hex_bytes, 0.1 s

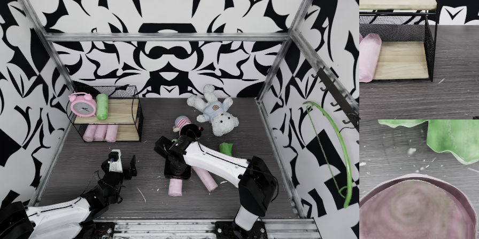R -1 791 317, -6 100 3, 100 6 -7, 38. L -235 780 396, 4 21 98, 100 -2 -4, 86. Camera 899, 1 79 62, 100 -2 0

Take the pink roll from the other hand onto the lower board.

86A7B67ED82880E83FFFF80E84C7A27E78077FE005
